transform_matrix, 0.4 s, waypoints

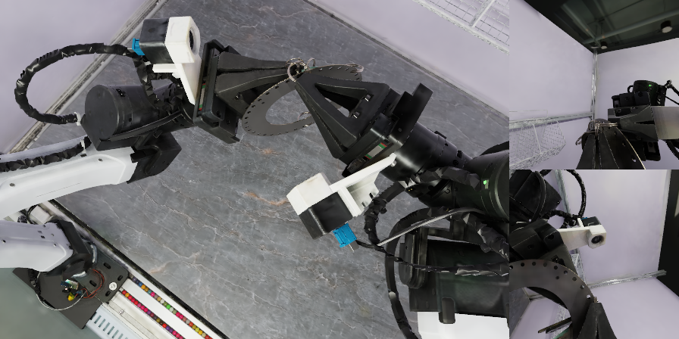R 338 64 448, -2 99 11, 15 -11 98, 2. L 346 98 428, 44 -68 58, -86 -51 5, 2. Camera 169 7 769, 22 16 -96, 58 -81 0
right matrix: -0.989 0.149 -0.018 0.338 -0.034 -0.105 0.994 0.064 0.146 0.983 0.109 0.448; gripper: 0.002
left matrix: -0.263 -0.858 0.441 0.346 0.523 -0.511 -0.682 0.098 0.811 0.050 0.583 0.428; gripper: 0.002

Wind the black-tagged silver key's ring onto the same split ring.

right matrix: -0.989 0.144 -0.027 0.337 -0.043 -0.106 0.993 0.064 0.140 0.984 0.111 0.449; gripper: 0.000
left matrix: -0.278 -0.859 0.430 0.343 0.558 -0.509 -0.656 0.100 0.782 0.057 0.621 0.433; gripper: 0.000
